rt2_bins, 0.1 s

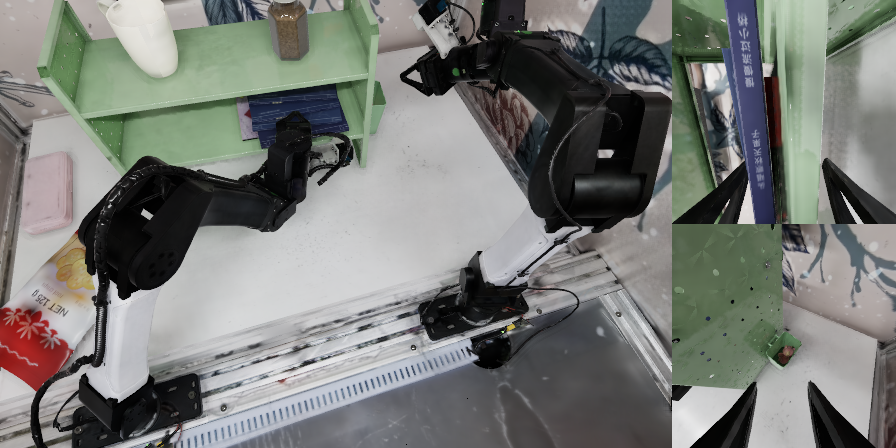R 427 -324 224, 72 43 -55, 51 -86 0, 50. L 437 -81 118, 94 -29 -21, -20 5 -98, 75. Camera -126 7 714, 47 -15 -87, -29 -96 0

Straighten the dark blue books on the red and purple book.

0 128 128 128 128 128 128 116 125 128 129 128 128 128 48
